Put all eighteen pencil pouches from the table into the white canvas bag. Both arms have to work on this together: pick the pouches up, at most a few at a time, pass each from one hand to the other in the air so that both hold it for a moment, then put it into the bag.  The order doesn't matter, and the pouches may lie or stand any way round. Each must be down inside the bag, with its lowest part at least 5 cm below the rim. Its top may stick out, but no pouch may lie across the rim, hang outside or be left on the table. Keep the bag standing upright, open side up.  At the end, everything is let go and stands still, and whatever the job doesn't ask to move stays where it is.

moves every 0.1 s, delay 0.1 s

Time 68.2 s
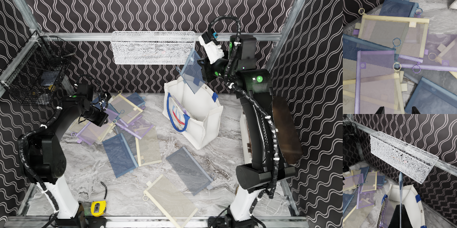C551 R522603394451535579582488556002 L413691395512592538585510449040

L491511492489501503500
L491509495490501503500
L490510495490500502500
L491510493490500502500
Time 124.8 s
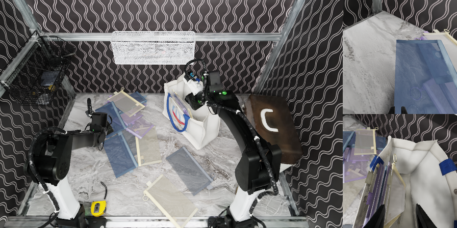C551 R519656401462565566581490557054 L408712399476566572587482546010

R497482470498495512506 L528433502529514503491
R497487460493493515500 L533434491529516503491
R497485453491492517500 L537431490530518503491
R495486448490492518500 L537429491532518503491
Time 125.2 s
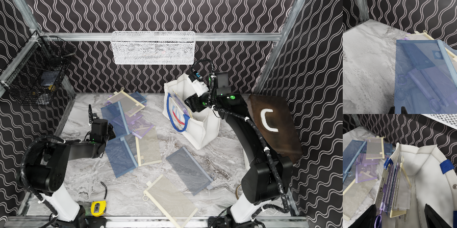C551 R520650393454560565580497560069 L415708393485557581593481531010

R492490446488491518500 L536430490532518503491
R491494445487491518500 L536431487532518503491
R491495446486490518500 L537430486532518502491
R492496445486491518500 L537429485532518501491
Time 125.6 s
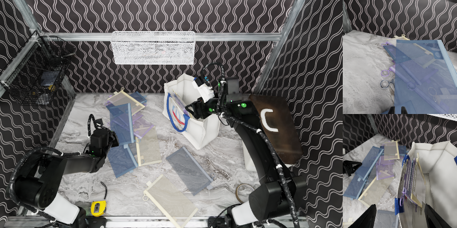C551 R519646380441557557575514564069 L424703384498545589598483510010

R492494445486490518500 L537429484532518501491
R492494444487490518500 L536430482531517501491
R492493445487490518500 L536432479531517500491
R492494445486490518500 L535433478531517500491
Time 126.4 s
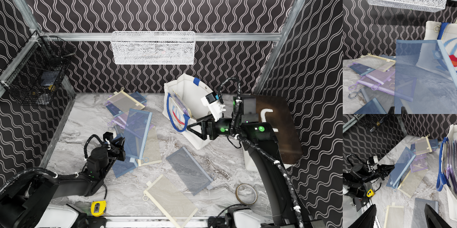C551 R517641351419544538557546568069 L443692368530522593595495470010

R494495460488492514500 L534436471529518498491
R495498474491494510500 L532438470528517498491
R497500486493496506500 L532439468528517497491
R498503491494497504500 L532439466528518497491
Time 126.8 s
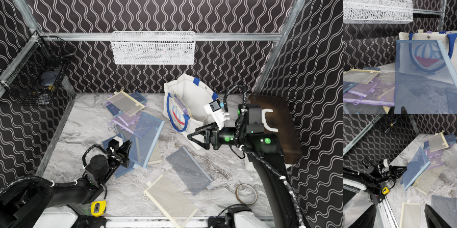C551 R516639341412537531547557567069 L453686359547511588588506452010

R498502492495498503500 L529441468526516496491
R498502493495498503500 L525443471525514495491
R499502494496498502500 L520446474523512495491
R500501495497499502500 L512452482519508493491
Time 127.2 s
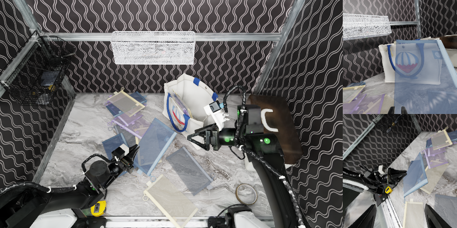C551 R516640340411536528545560566069 L463681351561503579578516439010

R500500497 L509453484518507493491
L508454485516506492491
L509454484516507492491
L507455484516506491491
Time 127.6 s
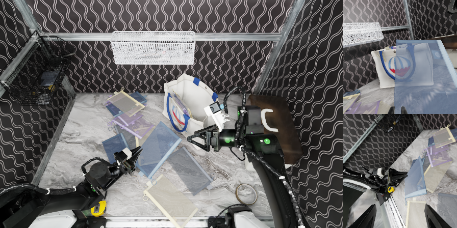C551 R516640339410535527544562565069 L466678347567500574572522435010

L506457486515506491491
L506458486514505491491
L506457486514505491491
L506456486514505491491
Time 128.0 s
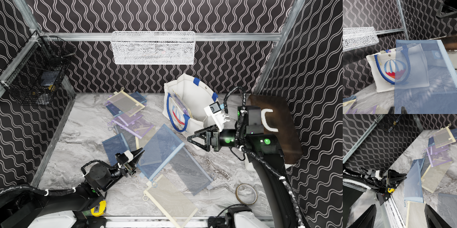C551 R516640339410535527544562565069 L468678345570499571569525432010

L503457489513504490491
L501459492512502490491
L500461493511502490491
L500461494511502490491
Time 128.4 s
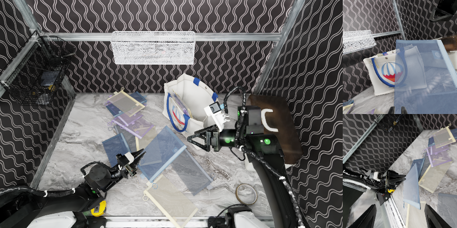C551 R516640339410535527544562565069 L469677344572498569567527431010

L499461494511501490491
L499461494511501490491
L499463495510501490491
L499471497508501492491
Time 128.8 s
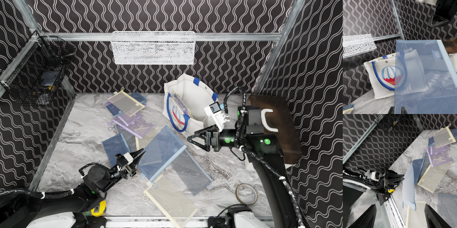C551 R516640339410535527544562565069 L469673343573493568567528431010

L500481499505500495491
L501489500503500497491
L501493501
L500497501
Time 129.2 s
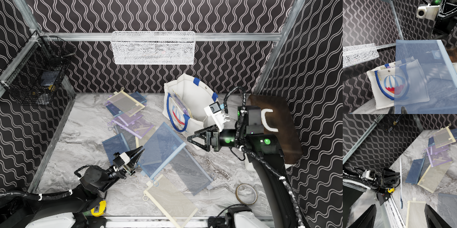C551 R516640339410535527544562565069 L469667342572485567568528433010

hold
L500503501
L500503501
L500503501
L500503501
L500503501
L500503501
L500503501
L500502500
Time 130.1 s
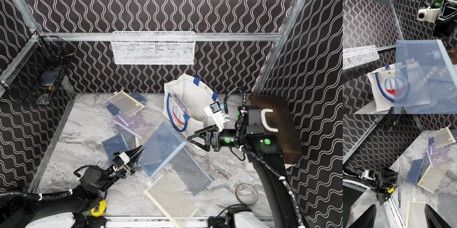C551 R516640339410535527544562565069 L470667342572484567569528433010

hold
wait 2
R487506504
R474510508
R463514512
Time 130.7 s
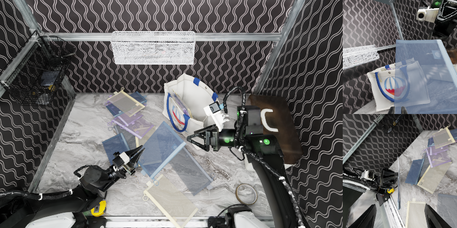C551 R514641339410536526544562565069 L470667342572484567569528433010

R462513518
R462511523502504500500
R462512525502505500500
R474507521502505501460
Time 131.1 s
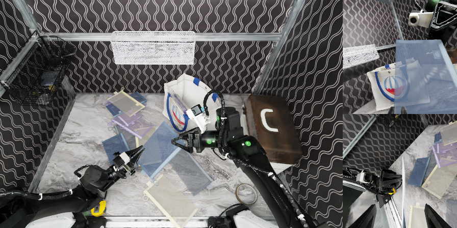C551 R501646341410537523542563566069 L470667342572485567569528433010

R488502516502505501460
R497498511503504501460
R498498507502502501470
R498499504501501500479
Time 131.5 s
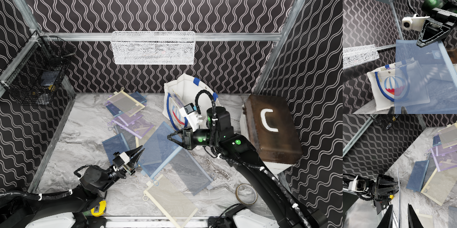C551 R496648344410536526544562565012 L470667342572485567569528433010

R499500503
R499500503
R499500503
R499499503
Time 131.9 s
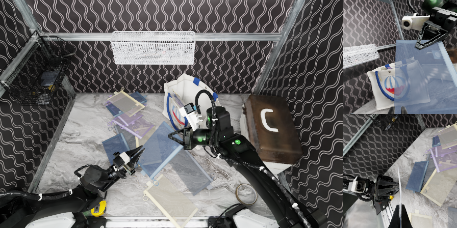C551 R496648345411536526544562565002 L469667342572485568569528433010

R499499502
hold
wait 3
L501499499500501499524
L501499499500501499524
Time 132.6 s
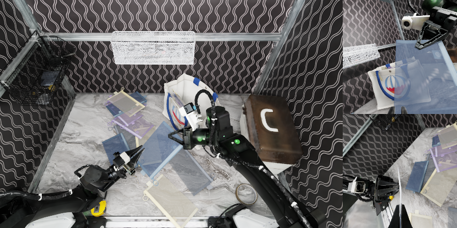C551 R496648345411536527545562565002 L469667343572485568569528433013

L501499499500501499518
R500497498
R500497497 L500502501
R500497497 L499502502
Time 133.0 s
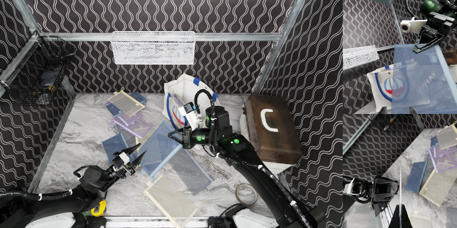C551 R496648346411537528545562564002 L470666342572484567568528433033

R502484501504501498499 L489505493
R505471505507503496499 L479508484
R507461509510505494499 L473514491496495501510
R509465511509506491499 L474521504491490502510
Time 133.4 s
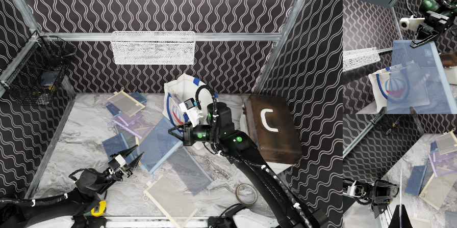C551 R496640347411535531546557568002 L466665339572480566569527433035

R510474512506507489499 L480530525485485503506
R510480512504507488499 L482537537481481504500
R511481512504508487499 L482536544480479503500
R512480512505508487499 L481528546482477501500
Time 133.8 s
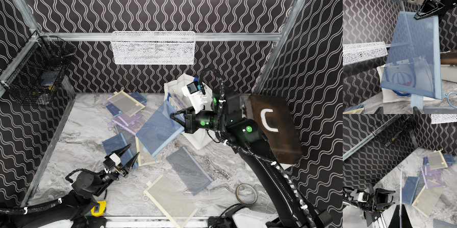C551 R498624351416535541553546571002 L461670343564487575576521439043

R514480515506508487499 L480519546485477499500
R515482517506508487499 L479514545487477498500
R517485521506509486499 L479517545486477498500
R520487525507509486499 L479519544485477499500
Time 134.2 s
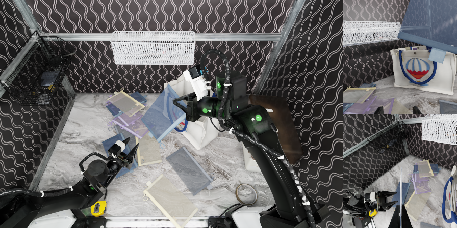C551 R500611355422536550561532572002 L458676356548500588587512453043

R523491529507509486499 L478521543484477499500
R525494532507510486499 L478522542484477499500
R526499535506509486499 L477524541484476500500
R526502537505508487499 L477526540483477500500
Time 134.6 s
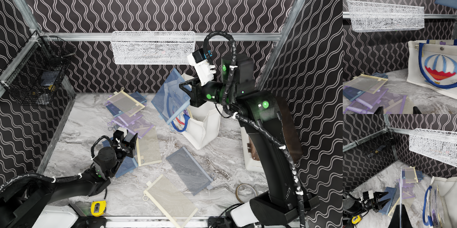C551 R506602364430536561570517570002 L454679369530511595595504470043

R527507539505508488499 L475527540483476501500
R526511539505507489499 L474527539482476501500
R526513539505506489499 L474529538482476501500
R526510540506506490499 L474530536481475501500
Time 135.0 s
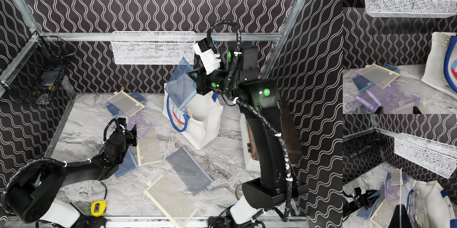C551 R513601375438537570576505565002 L451683383510523597599499490043

R526507541508506490499 L473531534480475501500
R525506541508505491499 L473531532479474502500
R525504542509505491499 L471532530480476502500
R525503543510506492499 L471533528481478503500
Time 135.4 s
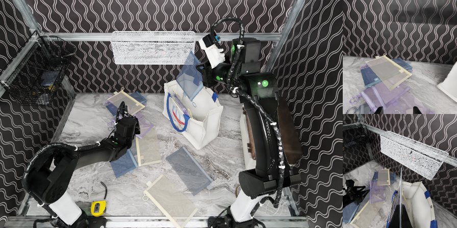C551 R521603387446537575580494560002 L448687396491537593599495511043

R518503531507504494499 L469535526481479504500
R511503519505503496499 L470534527482480504500
R506501509503501497499 L471532527482480504500
R505501506 L471531526482480503500
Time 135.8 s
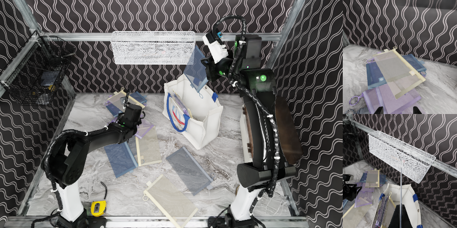C551 R525603395450535579581486557002 L444693409477549584596496529043

R505503505 L474526513485485504500
R504503505 L474526509485485505500
R504504504 L475525506484486505500
R503504504 L477523512486486505500
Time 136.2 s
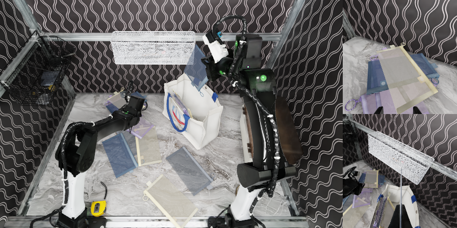C551 R525602395450534580581484557002 L441697418468557576591497541043

R502504503 L477522503487488506500
R500505503 L476522498487489506500
R500505502 L478520497488490506500
R500505502 L480517500489491506500
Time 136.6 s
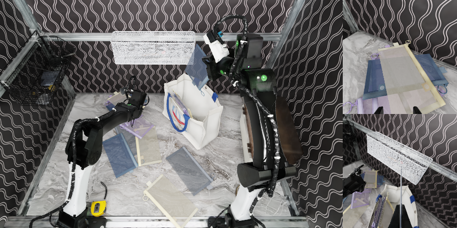C551 R526602396451533581581484556002 L439700423462562569587499549043

R500504501 L479517499490491506500
R500503501 L479517498490492507500
L479517497490492507500
L479516498490492507500
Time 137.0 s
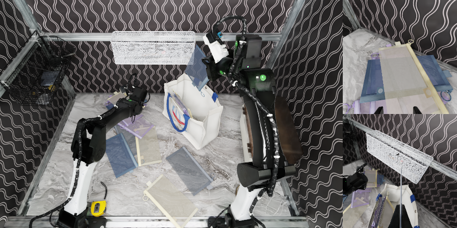C551 R526603396451534580581484556002 L439701427459565564585500553043

L480516497490493507500
L480515494491494507500
L480514491492495507500
L482513490493496507500
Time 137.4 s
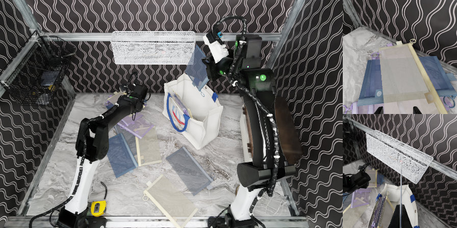C551 R526603396451534580581484556002 L438702428457567561583502556043

L483512492494496507500
L483512492494496507500
L483511493494496507500
L486510494494497506500
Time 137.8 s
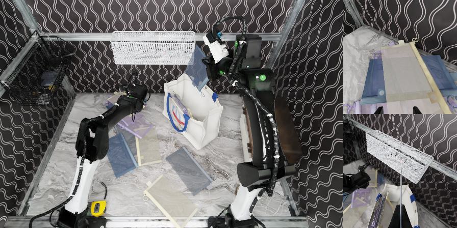C551 R526604396451534580581484556002 L436703428456567559582504557043

L490507496496498504500
L495502497
L499498499
L501498500
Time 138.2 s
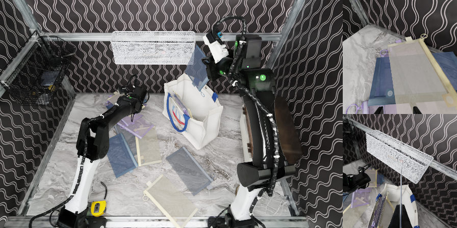C551 R526604396451534580581484556002 L433705426451568555580510559043

L502498500
L502498500
L502498500
L502498500
L502498500
L502498500
L502498500
L502498500
R497513503497501499499 L491503506501500495500
R495526506495501498499 L479507511502500492500
R493538510493501496499 L477515515502500492500
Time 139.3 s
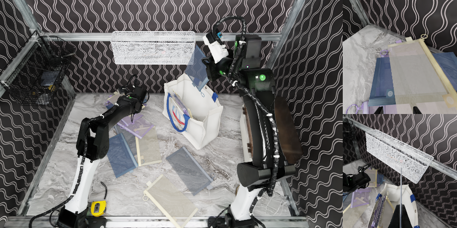C551 R526606397452536580581485556002 L432706427452568555580510559043

R492537508494501496499 L477518517502500494500
R489527505497500496499 L489513516504501495500
R489525505499500496499 L500517512503503496500
R490525505499501495499 L504524507500503497500
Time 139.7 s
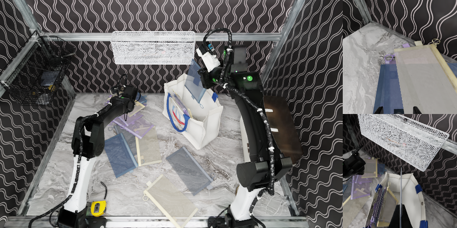C551 R524622402455548575582488557002 L424709430453569555579504562043

R491527506498501495499 L504527504499503498500
R491526506498501495499 L504528503498503499500
R491528508498500495499 L504530502498503499500
R491534509496500495499 L503531502498502499500
